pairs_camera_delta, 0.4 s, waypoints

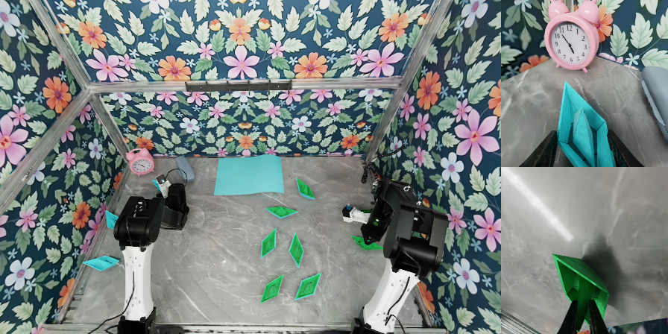R 419 262 897, -4 81 59, 68 -41 61, 10. L -368 94 1086, -58 -39 71, 79 -49 38, 49. Camera 910, -3 -65 -76

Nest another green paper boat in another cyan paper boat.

R: position x=-9 y=-22 z=-23 rotation rx=+0.0 ry=+1.1 rz=+1.3 grip=-1 | L: position x=+20 y=-1 z=-22 rotation rx=-0.3 ry=+2.8 rz=+3.2 grip=-1
